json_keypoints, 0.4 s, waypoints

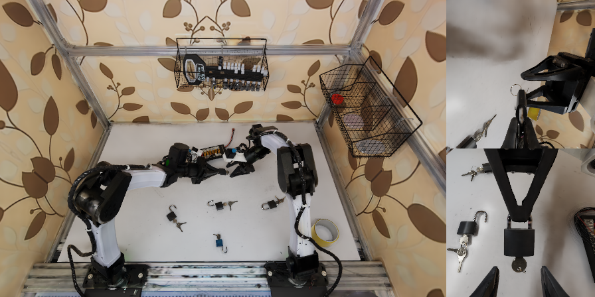R 381 -91 81, -19 75 -64, 96 27 3, 43. L 361 -27 104, 24 -85 -47, 15 -45 88, 3. Camera -156 -61 892, 63 0 -78, -1 -100 -1
{"right": {"points": [404.1, -181.1, 157.7, 350.5, -100.1, 80.5, 411.3, -82.9, 82.2]}, "left": {"points": [332.1, 74.8, 160.9, 362.4, -32.3, 114.4, 358.9, -21.7, 93.7]}}

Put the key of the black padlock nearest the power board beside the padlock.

{"right": {"points": [402.2, -175.9, 154.7, 347.6, -92.7, 80.5, 408.9, -76.1, 81.1]}, "left": {"points": [332.1, 74.7, 161.4, 362.3, -31.6, 113.6, 359.3, -22.6, 95.9]}}
